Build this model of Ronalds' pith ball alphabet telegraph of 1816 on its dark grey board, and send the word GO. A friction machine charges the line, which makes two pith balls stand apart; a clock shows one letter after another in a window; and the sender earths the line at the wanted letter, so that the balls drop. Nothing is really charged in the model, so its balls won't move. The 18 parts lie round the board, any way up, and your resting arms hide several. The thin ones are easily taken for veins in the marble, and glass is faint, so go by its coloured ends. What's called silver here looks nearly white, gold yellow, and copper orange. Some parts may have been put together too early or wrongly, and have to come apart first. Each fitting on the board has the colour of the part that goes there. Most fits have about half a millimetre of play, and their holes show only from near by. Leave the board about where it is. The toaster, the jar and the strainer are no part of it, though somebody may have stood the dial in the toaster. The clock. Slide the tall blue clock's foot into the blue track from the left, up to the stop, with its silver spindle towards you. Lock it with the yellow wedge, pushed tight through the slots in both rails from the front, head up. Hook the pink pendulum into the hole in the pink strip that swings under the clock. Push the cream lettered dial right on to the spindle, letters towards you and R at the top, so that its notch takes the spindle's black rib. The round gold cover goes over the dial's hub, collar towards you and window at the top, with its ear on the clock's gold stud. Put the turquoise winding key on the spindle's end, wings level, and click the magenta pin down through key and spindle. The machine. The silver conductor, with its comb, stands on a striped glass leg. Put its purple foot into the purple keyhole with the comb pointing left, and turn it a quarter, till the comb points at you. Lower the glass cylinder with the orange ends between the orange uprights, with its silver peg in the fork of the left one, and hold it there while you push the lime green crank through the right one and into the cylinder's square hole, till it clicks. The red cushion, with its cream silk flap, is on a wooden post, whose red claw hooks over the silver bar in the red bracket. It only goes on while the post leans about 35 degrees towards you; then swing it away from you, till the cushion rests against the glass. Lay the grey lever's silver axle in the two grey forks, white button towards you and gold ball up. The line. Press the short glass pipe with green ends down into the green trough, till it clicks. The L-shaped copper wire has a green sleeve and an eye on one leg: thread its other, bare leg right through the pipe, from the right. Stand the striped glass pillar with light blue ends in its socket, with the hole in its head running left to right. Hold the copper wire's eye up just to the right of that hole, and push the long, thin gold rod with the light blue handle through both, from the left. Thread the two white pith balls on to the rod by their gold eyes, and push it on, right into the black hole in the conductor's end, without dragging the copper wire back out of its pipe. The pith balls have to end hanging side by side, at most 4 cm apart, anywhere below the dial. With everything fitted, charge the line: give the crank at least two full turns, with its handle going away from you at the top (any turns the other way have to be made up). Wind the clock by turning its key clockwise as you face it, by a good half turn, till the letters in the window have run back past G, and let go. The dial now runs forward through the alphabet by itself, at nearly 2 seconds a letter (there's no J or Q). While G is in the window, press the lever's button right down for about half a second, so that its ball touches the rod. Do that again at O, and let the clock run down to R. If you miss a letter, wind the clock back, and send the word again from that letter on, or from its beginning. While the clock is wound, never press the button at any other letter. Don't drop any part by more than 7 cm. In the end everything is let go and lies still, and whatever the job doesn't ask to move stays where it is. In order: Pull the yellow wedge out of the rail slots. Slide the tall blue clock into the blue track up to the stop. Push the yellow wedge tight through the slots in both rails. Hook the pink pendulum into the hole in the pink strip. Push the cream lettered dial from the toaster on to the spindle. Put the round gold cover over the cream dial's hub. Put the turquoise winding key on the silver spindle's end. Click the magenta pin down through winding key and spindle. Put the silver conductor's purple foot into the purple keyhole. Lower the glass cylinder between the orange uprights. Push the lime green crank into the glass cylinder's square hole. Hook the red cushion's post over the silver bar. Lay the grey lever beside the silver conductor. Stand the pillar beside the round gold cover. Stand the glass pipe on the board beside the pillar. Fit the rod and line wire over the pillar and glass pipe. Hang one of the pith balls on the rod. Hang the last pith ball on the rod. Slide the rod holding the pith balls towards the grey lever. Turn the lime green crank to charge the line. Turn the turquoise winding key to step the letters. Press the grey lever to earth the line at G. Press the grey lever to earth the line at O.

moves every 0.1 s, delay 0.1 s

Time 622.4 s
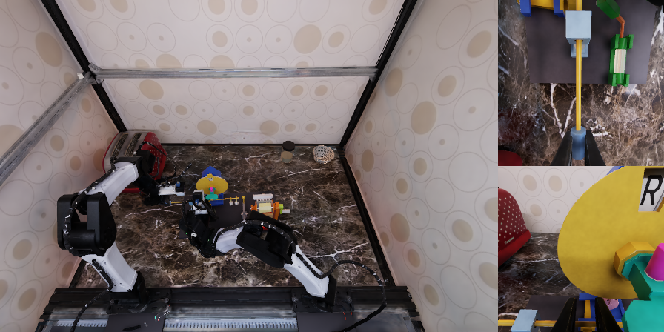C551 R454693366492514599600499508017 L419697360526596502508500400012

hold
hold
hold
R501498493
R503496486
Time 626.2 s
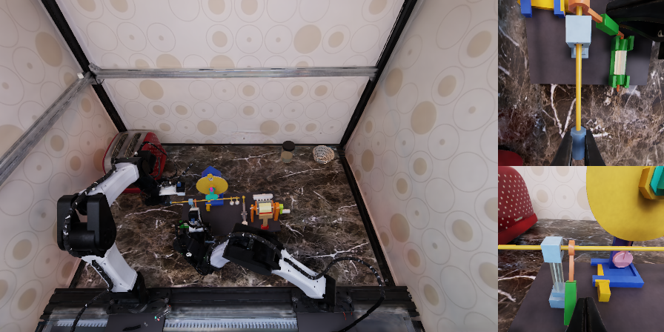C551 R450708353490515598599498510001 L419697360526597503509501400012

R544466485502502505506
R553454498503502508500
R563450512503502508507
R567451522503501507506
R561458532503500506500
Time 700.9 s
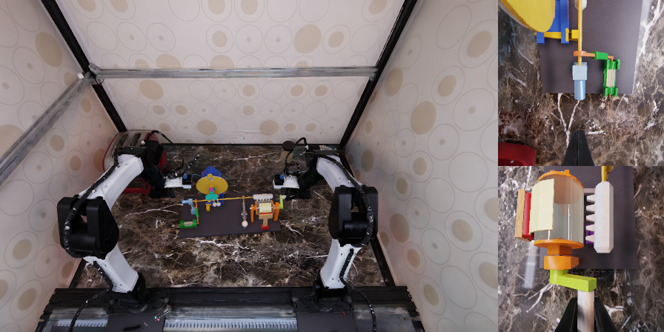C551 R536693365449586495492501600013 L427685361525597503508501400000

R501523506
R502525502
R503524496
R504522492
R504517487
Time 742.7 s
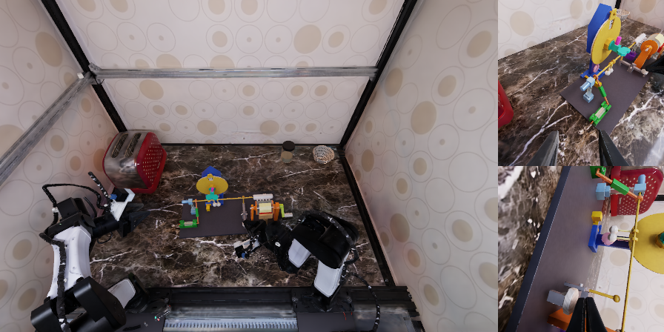C551 R495707345434535566475406525000 L412670340560545566574500433039

hold
hold
hold
hold
hold
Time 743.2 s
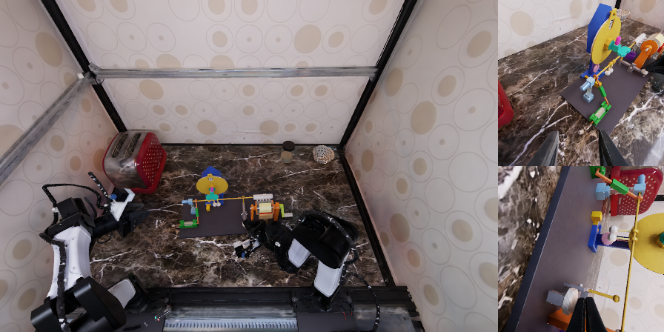C551 R495707345434535566475406524000 L412670340560545566574500433039

hold
hold
hold
hold
hold
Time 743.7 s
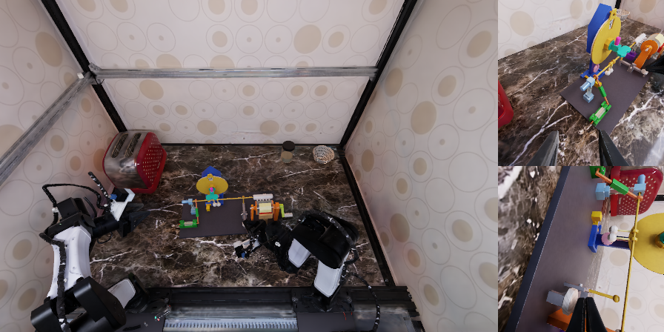C551 R495707345434535566475406524000 L412670340560545566574500433039

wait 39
R503498496499500498500
R507496492498500497500
R509491490498500498500
R512490489498501498500
R513497488496501497514
R513501488493502497506
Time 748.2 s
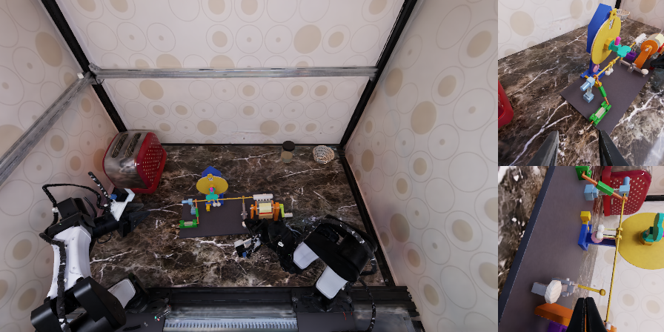C551 R496700344433532567477405523001 L412670340560545566574500433039

R514504487492502497500
R514505486490503498500
R517506483488504498506
R519506481487504499506
R522505478485505500507
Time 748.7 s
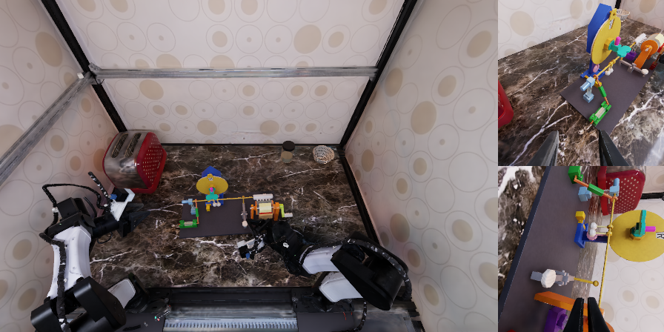C551 R499695341433533566480406527004 L412670340560545566574500433039

R524507476483505500505
R527508474480506500507
R529510472478507501505
R532511470475507502508
R533509470474507504505
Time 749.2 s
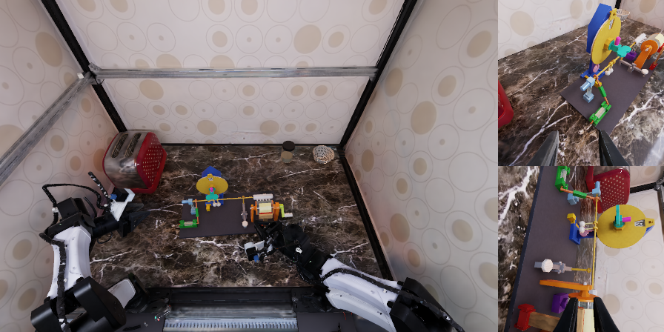C551 R506687333432533565491408538016 L412670340560545566574500433039

R533504470472507506508
R532498471472506509506
R530495472470504511509
R529498471469502512506
R527498474470501514509
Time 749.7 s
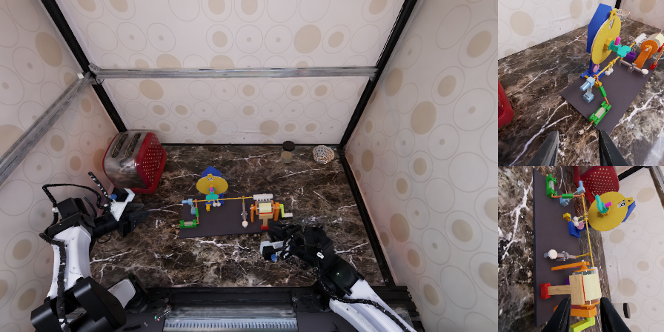C551 R519678327433536565511418556029 L412670340560545566574500433039

R524495476472499516506
R524494482472499518509
R522492487473499519506
R524492496471501522511
R526490503471502525508
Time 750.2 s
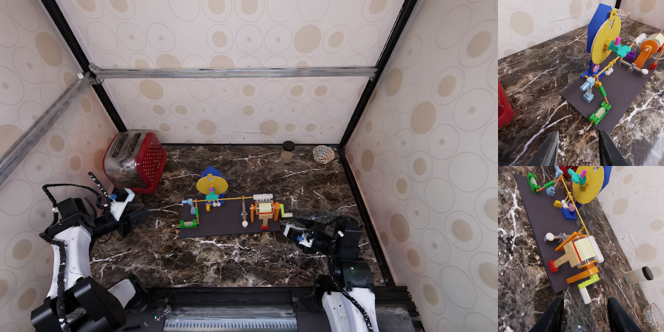C551 R537674329438543565536442573043 L412670340560545566574500433039

R530488514470505528500
R533487522471508529500
R524488520476506525500
R517489517480506521500
R504489504488503514500
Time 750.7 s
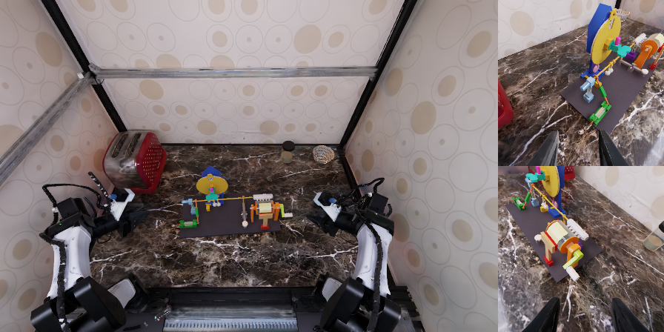C551 R554673341434549557558487580049 L412670340560545566574500433039

R497491496493501511500
R492493491495500509500
R491494490495500508500
R492495491496500507500
R492495492496500507500
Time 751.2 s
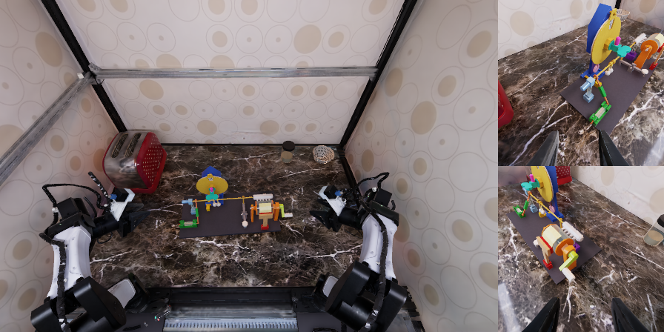C551 R556672343432548556561494579049 L412670340560545566574500433039

R493495493497500506500
R495496494497500504500
R497497496
R498498498
hold
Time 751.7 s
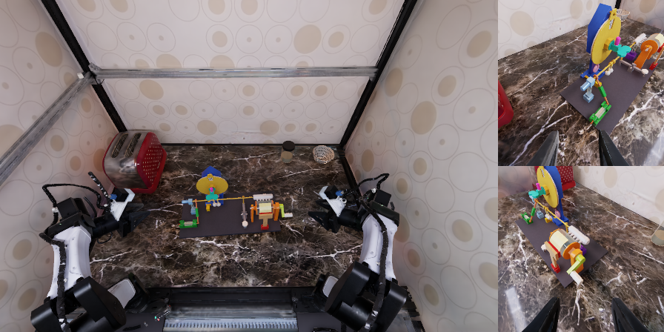C551 R555670342429546554561500580049 L412670340560545566574500433039

hold
hold
hold
hold
hold
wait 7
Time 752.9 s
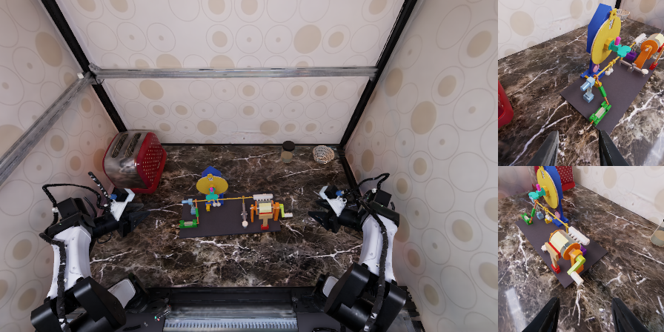C551 R554670341430546554561500579049 L412670340560545566574500433039

hold
hold
hold
hold
hold
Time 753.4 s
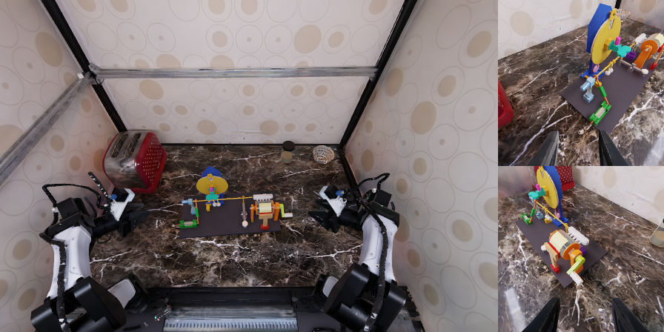C551 R555670342430546554561500579049 L412670340560545566574500433039

hold
hold
hold
hold
hold
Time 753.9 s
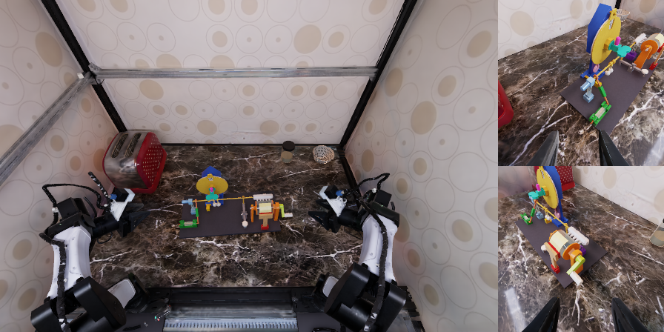C551 R555670342430546554561500579049 L412670340560545566574500433039

done
